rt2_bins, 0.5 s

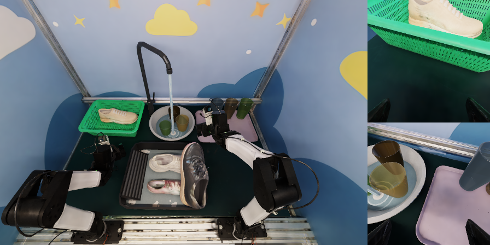R 459 -182 145, 77 23 -59, 31 -95 4, 95. L 365 335 57, 84 26 -47, 30 -95 2, 96. Camera -59 -40 794, 63 -3 -77, -2 -100 2

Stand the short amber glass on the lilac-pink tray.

0 152 171 125 128 141 161 2 128 128 128 128 128 128 0
